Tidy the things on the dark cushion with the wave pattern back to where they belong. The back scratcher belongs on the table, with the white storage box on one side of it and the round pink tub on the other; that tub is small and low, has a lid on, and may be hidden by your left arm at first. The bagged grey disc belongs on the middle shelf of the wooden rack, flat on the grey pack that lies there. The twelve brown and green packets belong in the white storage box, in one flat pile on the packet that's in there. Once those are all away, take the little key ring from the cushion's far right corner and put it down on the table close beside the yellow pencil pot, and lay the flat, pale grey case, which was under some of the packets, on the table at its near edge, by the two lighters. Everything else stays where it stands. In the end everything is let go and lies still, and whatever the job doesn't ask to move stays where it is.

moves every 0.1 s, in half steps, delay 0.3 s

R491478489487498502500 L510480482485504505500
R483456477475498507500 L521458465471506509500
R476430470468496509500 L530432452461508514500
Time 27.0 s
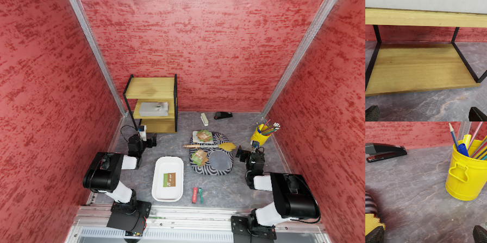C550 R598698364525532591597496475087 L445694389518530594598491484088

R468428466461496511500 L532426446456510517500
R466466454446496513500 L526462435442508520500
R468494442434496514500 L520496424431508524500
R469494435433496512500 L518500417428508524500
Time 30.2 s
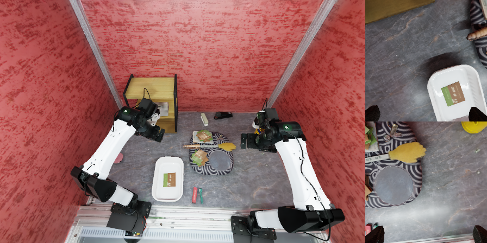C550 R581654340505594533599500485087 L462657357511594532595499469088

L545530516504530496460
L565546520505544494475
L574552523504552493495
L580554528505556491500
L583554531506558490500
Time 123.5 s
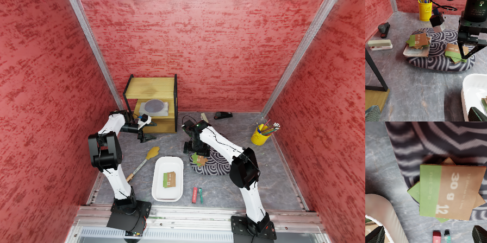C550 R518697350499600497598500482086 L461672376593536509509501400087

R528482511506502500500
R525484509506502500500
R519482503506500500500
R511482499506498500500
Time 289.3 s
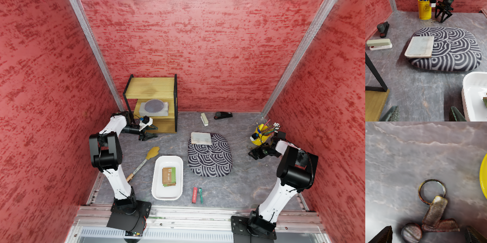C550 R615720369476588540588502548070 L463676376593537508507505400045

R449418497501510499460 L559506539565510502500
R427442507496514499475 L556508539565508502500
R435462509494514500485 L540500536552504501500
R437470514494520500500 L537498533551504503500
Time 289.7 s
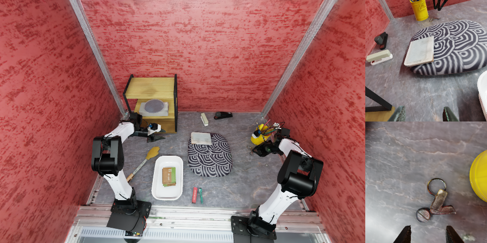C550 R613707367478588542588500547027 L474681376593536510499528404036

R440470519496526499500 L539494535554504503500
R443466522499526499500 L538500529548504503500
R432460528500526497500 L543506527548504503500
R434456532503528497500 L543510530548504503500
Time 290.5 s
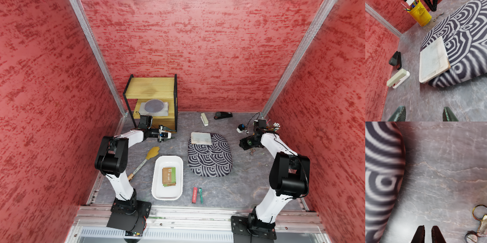C550 R588703372483592536593503537005 L488685380594531514490565424036

R436480526496528499500 L543522527546504503500
R436490523491530498500 L544522529548504503500
R443494519491530498500 L541518526546504503500
R438488522491530498500 L542520524547504502500
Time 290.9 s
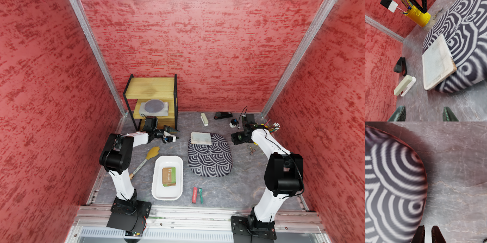C550 R577697377487592538596502528005 L494689382594530515486576437036

R438486522493530499500 L542520524547504502500
R444488520494528498500 L538520526544502502500
R442490518493528496500 L531526522538500502500
R444492515491528498500 L523522523534498501500
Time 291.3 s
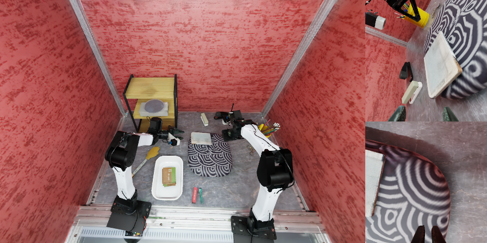C550 R565696382491593535598503519005 L501692384595528516483586452036

R450490517493526496500 L518522522530498500500
R466494508494522498500 L515520519523498499500
R476498503493520496500 L511520515517498499500
R482500502494518495500 L508520512514496499500
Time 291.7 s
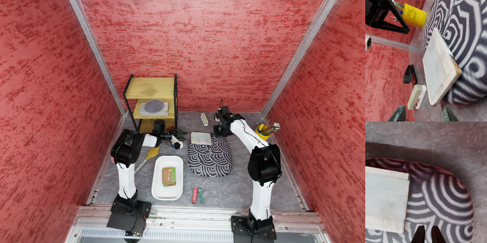C550 R553694386494594533599503510005 L505697385595527517481591464036

R481498507496516496500 L505518512511496499500
R482500502497514497500 L505520510511496499500
R486500501498512496500 L505520507508496500500
R489498503498510496500 L505520507508496500500
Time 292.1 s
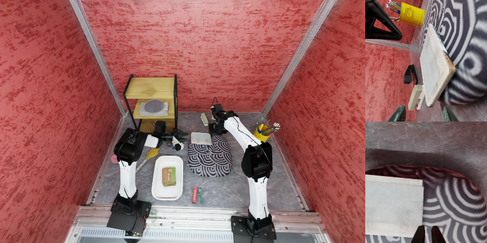C550 R548694388497595530600503503005 L506700386595526517481593469036

R489498506498510496500 L505520507507496501500
R486498506500508497500 L505520507507496501500
R490500502498508496500 L503518505507498501500
R494500500500506497500 L503516505506498500500
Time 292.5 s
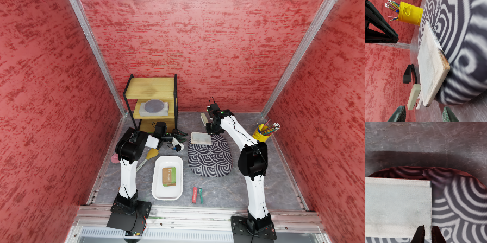C550 R544694389498596529600502499005 L506702387595525518481593470036

R499500501501506496500 L504512504506498500500
R503500500501506496500 L504508504506496500500
R503500500501504496500 L504506504506496500500
L504506504506496500500
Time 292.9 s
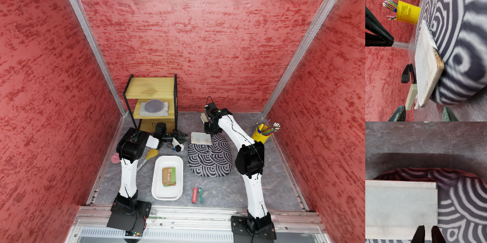C550 R542694389498596528600503497005 L506704387595526518481593470035

L503506505506496500500
L503506505
L502506504
hold
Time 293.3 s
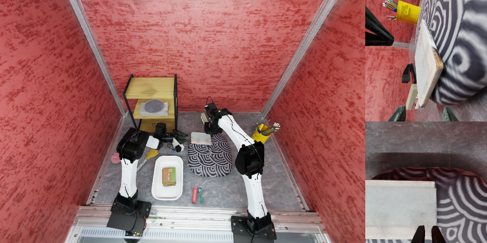C550 R543694389499596528600502496005 L506704387595525518481594471035

hold
hold
hold
hold
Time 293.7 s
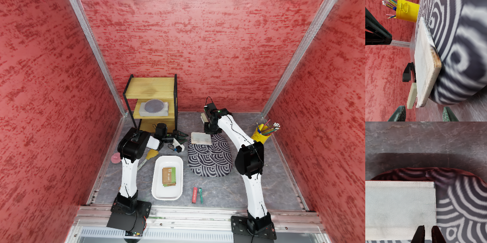C550 R543694389501596528600501495005 L507705387595525520481594473035

R513518506494502500500 L506502500
R528534511487504502500 L510504501
R527534508487504502500 L510504501
R533538502485504502500 L512502505
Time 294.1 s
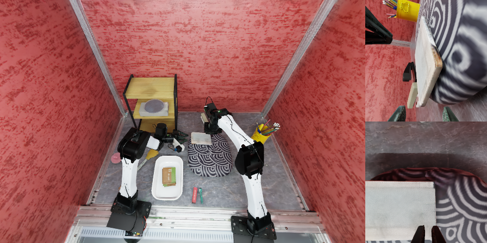C550 R543694389501596528600500495005 L507705388595525520481594473035

R528530498485504502500 L512498508
R520524499486502504500 L510496509
R511526497488500505500 L513494512
R508526491488498505500 L515490513
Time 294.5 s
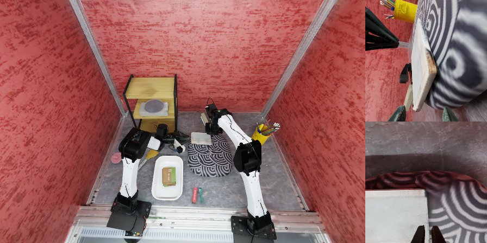C550 R546700391503597523600499492005 L508707387595526520481594471035

R505524491489498503500 L514488515
R502516494492498503500 L511488512
R502514494493498505500 L508486512
R502514494493498505500 L505488512
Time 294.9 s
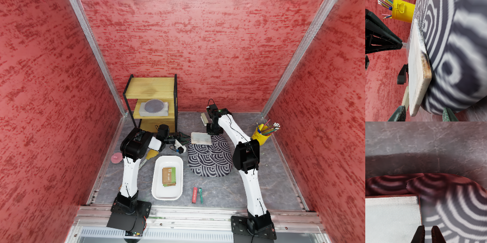C550 R548703391503598519600499490005 L509708387595526519480593470035

R502516494493498505500 L505486512
R504520496492498503500 L503486511
R504518496492498503500 L503486511
R504510496495498503500 L503490508
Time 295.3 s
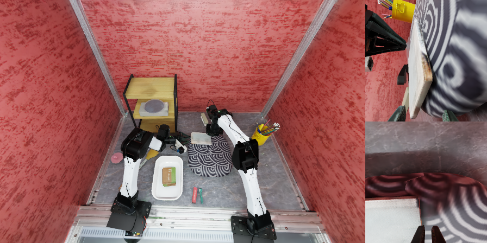C550 R548705391502599517600499490005 L510708387595526520480593470035

R504504496496498504500 L502494504
R504500496
R504500496
R504500496
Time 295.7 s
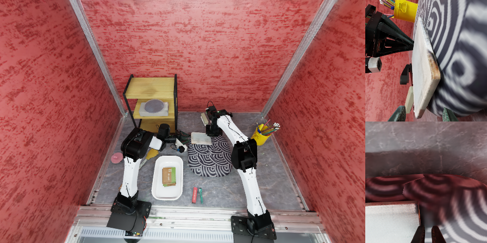C550 R548708391502599515600499490005 L511707388595525520481594472035

R504498496
R502500494
R500500494
R500498494
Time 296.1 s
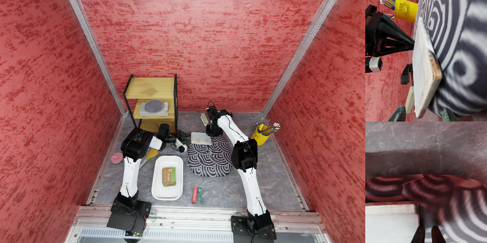C550 R548708391501599514600500490005 L511707388595525520481594472035

R499494499
R499494499
R500494500
R501494499
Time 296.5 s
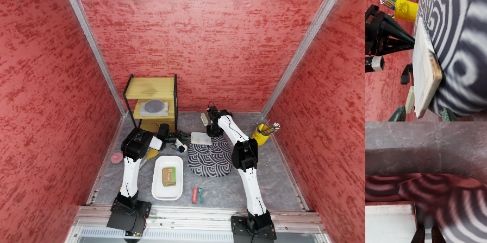C550 R549709391501599513600500491005 L511707388595525520481594472035

R500494500
R500494500
R500492500
R499492499
R499494499
R500494500
R500494500
R500494500
R499494501
R499496501
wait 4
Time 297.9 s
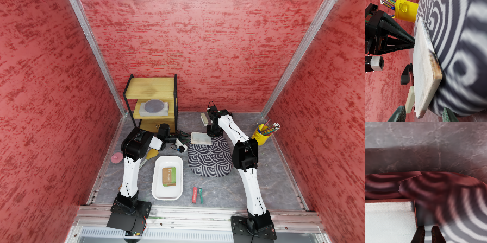C550 R549708390501599513600500491005 L511707388595525520481594472035

hold
R489500498500496500500
R477500496
R470500495500492500500
R464500492500492500500
R468500493500492500500
R473498494500494500500
R476500494500494500500
R474498496500494500500
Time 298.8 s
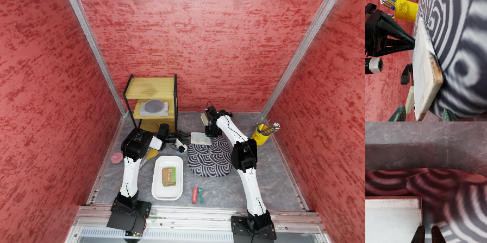C550 R546708390501599513600500493005 L511707388595525520481594472035

R477498496
R477498496
R477500496500494500500
R481500497
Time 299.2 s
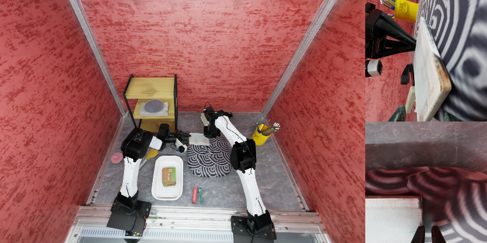C550 R544708389501599513600500495005 L511707388595525520481594472035

R484500499
R487500499
R489500501
R489500501
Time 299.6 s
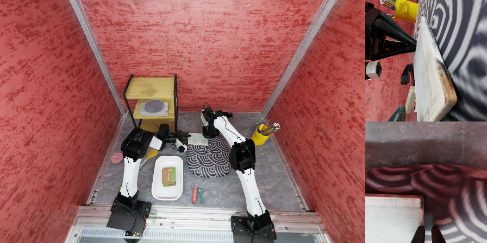C550 R542708388500599513600500497005 L511707388595525520481594472035

R489500501
R490502502
R493504502
R499508501
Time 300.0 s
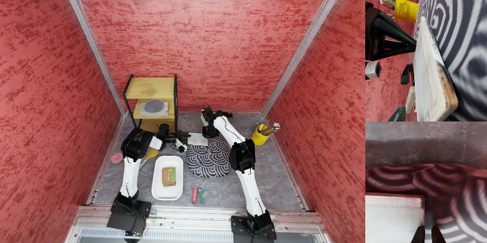C550 R541708388500599513600500497005 L511707388595525520481594472035

R503512500
R504512498
R504514498
R504514498
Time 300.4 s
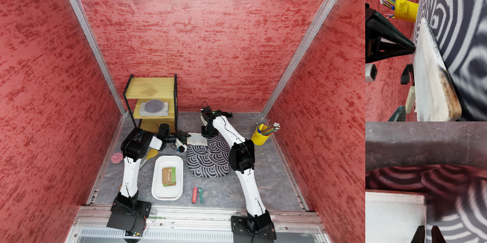C550 R540706388500599514600501499005 L511707388595525520481594472035

R504514498
R504512498
R504510498
R501506499
R501506499
R501504499
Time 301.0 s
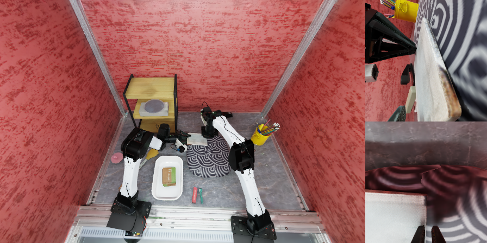C550 R540707388500599514600500499005 L511707388595525520481594472035

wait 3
L506498502
L513496504
R510488495 L513492504501502496486
R519472493 L512486505502502494486
R536472484 L510478504505502491480
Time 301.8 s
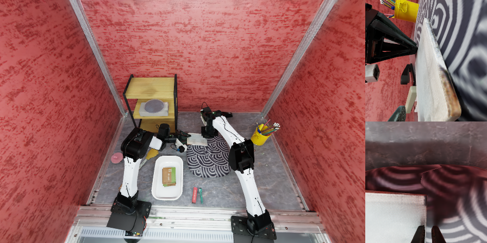C550 R540707388500599513600500499005 L511707388595525520481594472035

R552472474 L509468505506502490487
R565474467 L507462504508502488485
R566478468 L503464503505502491490
R541466493513500501500 L503470500504502493493
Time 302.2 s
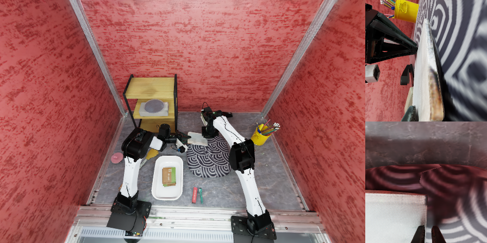C550 R541707387499599513600501499005 L512706388595524520482595473013

R523474504513500501500 L499462499504504493493
R509480511514498502500 L497452497504504493493
R506484511513498501500 L497446497507504493493
R506486511513500501500 L496442496507504493493
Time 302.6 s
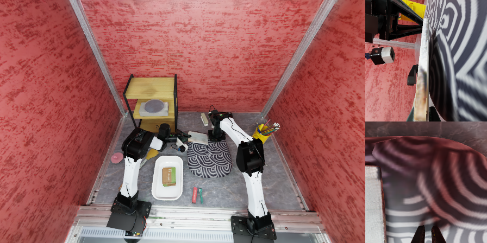C550 R550709381500600507600500498005 L512704389596521521485596476008

R506484511510500501500 L494438498509504492493
R506484511510502501500 L494436498511504494493
R506484511508502500500 L493436496511504494493
R506484511508502500500 L493438496510506495493
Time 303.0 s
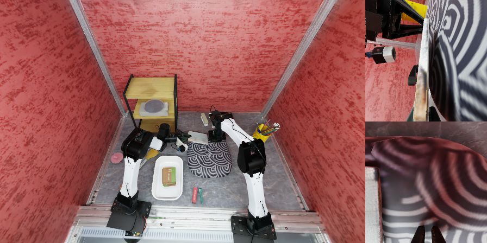C550 R550709381499600509600501499005 L512703388596520521485596476008

R506484511508502500500 L490440496511506497493
R506484511508502500500 L491446498511506497493
R505486510508502500500 L492450500511504497493
R505486510506500500500 L493454502510504495493
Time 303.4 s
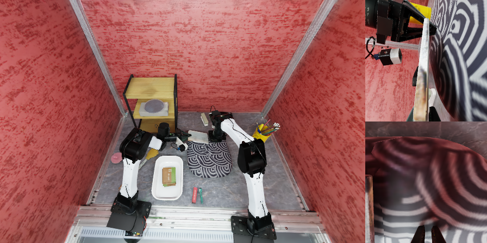C550 R550709381499600510600501499005 L512700388596519521486596477008

R503486508 L493456502510502495493
R503488505 L493456502510502495493
R502488504 L493456502510502495493
R500488503 L495460503508502494493
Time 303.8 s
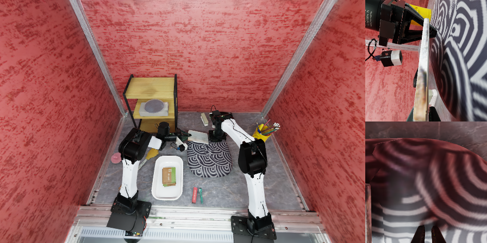C550 R551709381499599512600501499005 L512699387596520520485596478008

R497488503 L496474502505502497493
R494490500 L500490500
R496494496
R497500492
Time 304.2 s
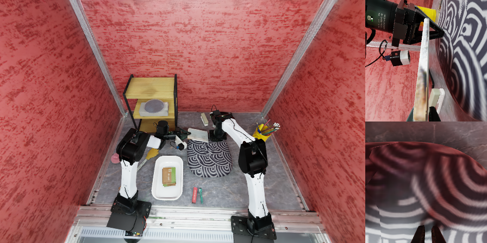C550 R552708382500599513600500499005 L511694388596517520487597481008

R497500492
R495500493
R496500496
R497500497
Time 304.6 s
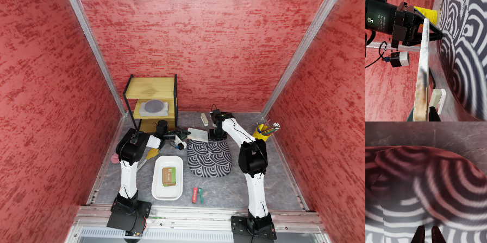C550 R552707383500599514600500499005 L511693387597517519487597482008

hold
hold
hold
hold
hold
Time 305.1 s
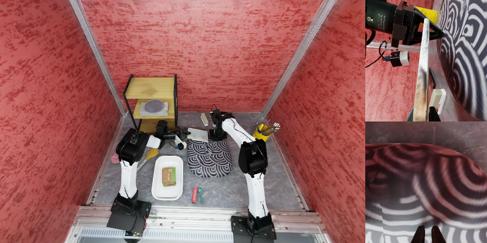C550 R552707382500599513600500499005 L511693387597517519487597482008

hold
R499506499
R499510499
R500514500
R500516503
R503514505
R508514509
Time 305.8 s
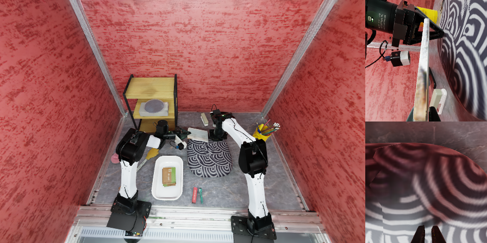C550 R552707382500599513600500499005 L511693388597517520487597482008

R512518511
R515520513
R515522513
R516526515
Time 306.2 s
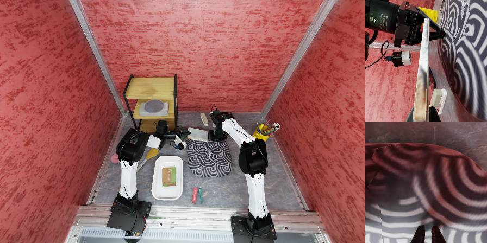C550 R552708382500599513600500499005 L511693388597517520487597482008

R516530515
R514532515
R514536515
R514538515
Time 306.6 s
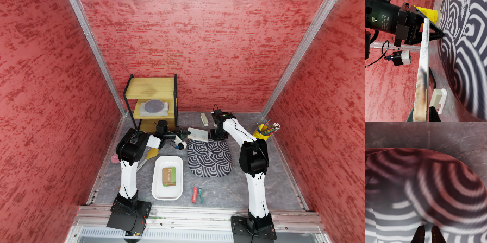C550 R554708383500599514600500499005 L511693388597517520487597482008

R509538514
R506540511
R503542511
R502540510
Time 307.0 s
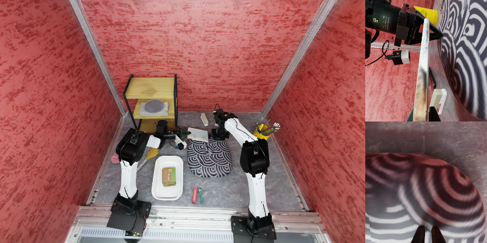C550 R556708385499599515600501499005 L511693388597517520487597482008

R500500500500500500500
R500500500
hold
hold
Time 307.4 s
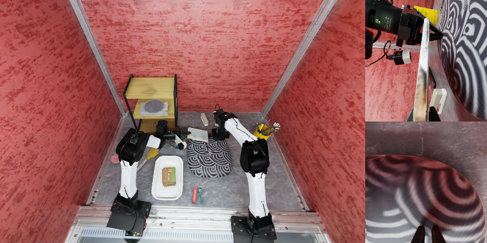C550 R556709385499599515600501499005 L511693388597517520487597482008

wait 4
R500506500
R499508501
R501510501
R501512501
R501512501
R499512501
R500512500
R500512500
R501512501
R500512500
R500512500
R500510500
R500510500
R500510500
R500510500
R503510503
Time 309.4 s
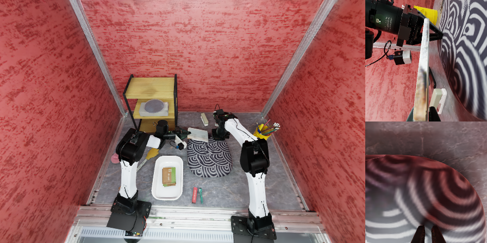C550 R556709385499599515600501499005 L511693388597517520487597482008

R507510504
R512510508
R518510510
R516510509
R519510512
R522510514
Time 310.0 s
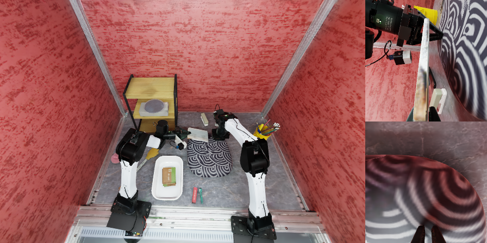C550 R556709385499599515600501500005 L511693388597517520487597482008

R521510513
R523512513
R522512511
R518512510
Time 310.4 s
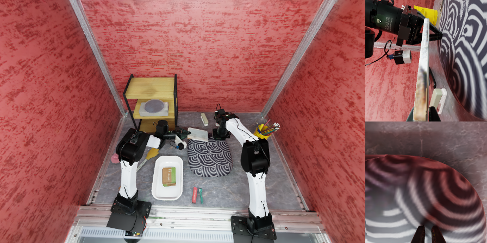C550 R557709386497599516600503500005 L511693388597517520487597482008

R516512509
R515512508
R513512506
R513512506
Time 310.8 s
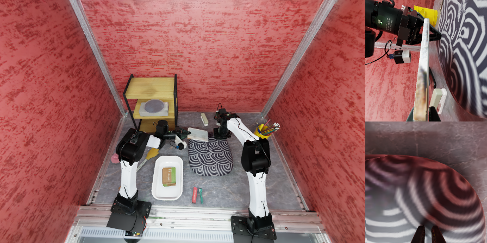C550 R558709387497599516600503500005 L511693388597517520487597482008

R513512506
R512512505
R508512500
R507512495
R505510494
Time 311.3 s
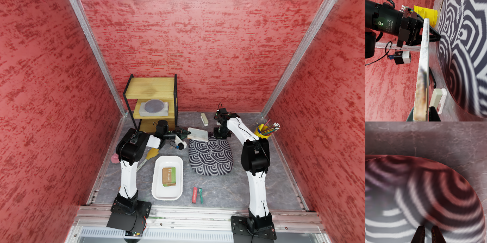C550 R559709388497599516600503500005 L511693388597517520487597482008

R505510494
R504490496 L510492474501500501493
R503470497 L518484447504500504493
R503452497 L524480425506498505493
R500434497 L532482410506500508493
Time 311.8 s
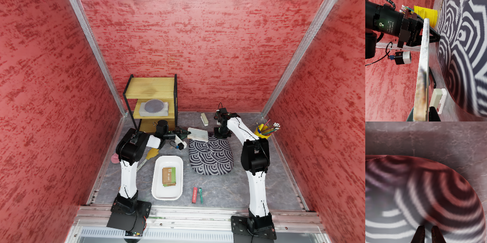C550 R559709388497599516600503500005 L511693388597517520487598482008

R509420487503500500540 L532494413505498510493
R516414476504500501540 L527504419503496511493
R511432472503500503540 L515516447500494508493
R525420463509502505540 L513522453500494508493
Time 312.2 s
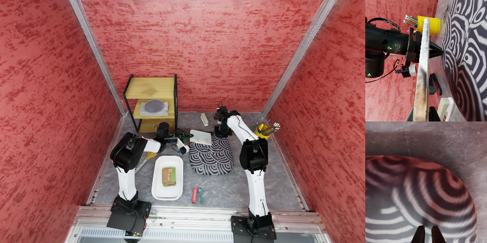C550 R561706389500599514600500499014 L515686376597517520486598487008

R536408454514502505534 L513526453500492508493
R537404453516502506515 L514524445500494508493
R540398464522502506500 L519516437505496507493
R539402465522502506500 L519514437505496507493
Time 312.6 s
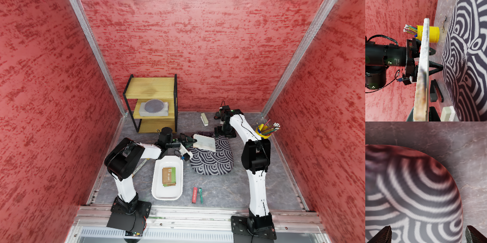C550 R566704384502600509600498497078 L519685366596519521483598489008

R533416463519500506500 L515518444505494507493
R537418458517500505500 L518520441505494507493
R539418457519500503500 L518520441506494505493
R534420458517500505500 L517518445506494505493
